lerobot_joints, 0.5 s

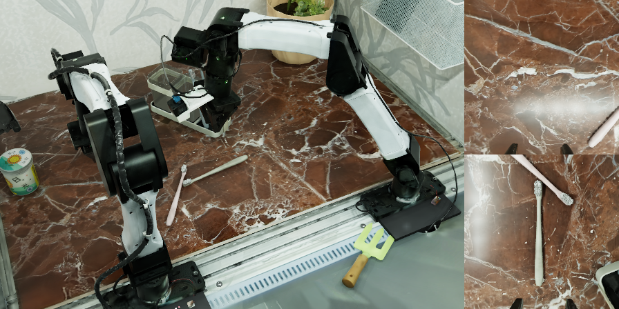R joints 50 127 126 -83 -5 -47, 273 52 155, -2 15 -99, 99 12 0, 29. L joints 2 82 71 -69 -1 3, 275 310 161, 16 0 -99, -2 -100 -1, 29. Camera -590 402 968, 65 -30 -70, -42 -91 0
{"right_j1.pos": 50.2, "right_j2.pos": 127.5, "right_j3.pos": 126.3, "right_j4.pos": -82.9, "right_j5.pos": -5.4, "right_j6.pos": -46.9, "right_grip.pos": 31, "left_j1.pos": 2.4, "left_j2.pos": 82.2, "left_j3.pos": 70.9, "left_j4.pos": -68.9, "left_j5.pos": -1.5, "left_j6.pos": 2.5, "left_grip.pos": 31}

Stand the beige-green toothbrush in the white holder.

{"right_j1.pos": 54.2, "right_j2.pos": 134.5, "right_j3.pos": 127.6, "right_j4.pos": -79.7, "right_j5.pos": -0.2, "right_j6.pos": -43.0, "right_grip.pos": 32, "left_j1.pos": 2.4, "left_j2.pos": 82.2, "left_j3.pos": 70.9, "left_j4.pos": -68.9, "left_j5.pos": -1.5, "left_j6.pos": 2.5, "left_grip.pos": 32}
